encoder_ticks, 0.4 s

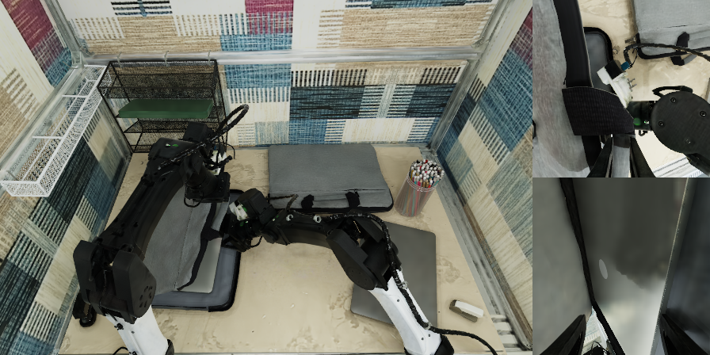R joints 48 135 95 2 -32 67, 343 199 47, 5 85 -53, -6 -53 -85, 65. L joints -16 101 102 -73 12 -8, 366 163 213, 23 -28 -93, -20 -95 24, 16. Camera -124 40 876, 64 1 -77, -1 -100 -3
2588,3587,3128,2069,1683,2815,65,1867,3193,3210,1220,2188,1958,16

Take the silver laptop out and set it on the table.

2608,3619,3149,2088,1709,2829,65,1864,3187,3207,1220,2200,1955,0
